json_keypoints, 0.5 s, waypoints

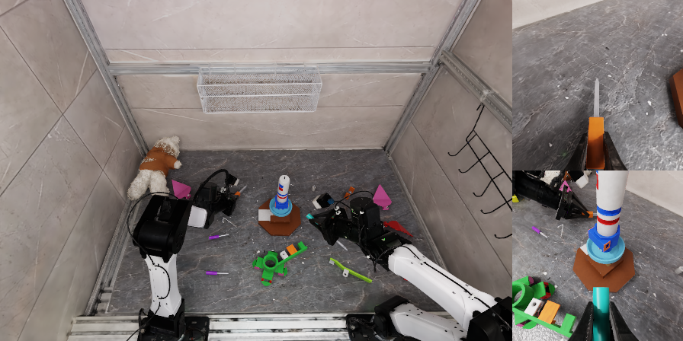R 282 -126 162, 57 62 -54, 74 -67 0, 15. L 461 148 33, 67 -51 -54, -60 -80 0, 13. Camera -122 67 897, 64 -1 -77, -1 -100 0
{"right": {"points": [213.6, -200.3, 226.8, 269.0, -113.9, 162.4, 294.5, -137.1, 162.3]}, "left": {"points": [380.9, 208.9, 97.8, 451.1, 134.4, 33.0, 471.3, 161.0, 32.8]}}

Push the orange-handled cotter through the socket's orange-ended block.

{"right": {"points": [213.4, -200.4, 226.7, 274.2, -118.9, 162.1, 288.9, -132.4, 162.1]}, "left": {"points": [372.5, 217.7, 149.0, 411.6, 122.7, 86.1, 429.2, 132.1, 86.1]}}
